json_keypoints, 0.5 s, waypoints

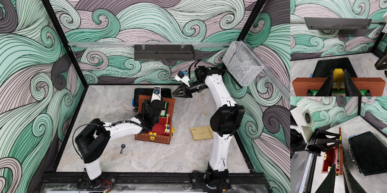R 394 -126 273, -4 88 -48, 93 -15 -35, 19. L 399 -25 261, 98 -16 -11, -16 -99 0, 25. Camera -139 40 871, 65 1 -76, 0 -100 0
{"right": {"points": [398.6, -231.2, 330.0, 375.8, -123.0, 279.4, 411.5, -128.6, 266.1]}, "left": {"points": [281.4, -6.7, 274.1, 395.7, -47.6, 260.9, 402.8, -3.1, 261.0]}}

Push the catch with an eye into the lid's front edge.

{"right": {"points": [398.7, -231.2, 329.9, 375.4, -122.9, 279.6, 411.8, -128.7, 265.8]}, "left": {"points": [281.0, -5.8, 268.7, 397.2, -34.4, 255.4, 400.4, -14.6, 255.4]}}
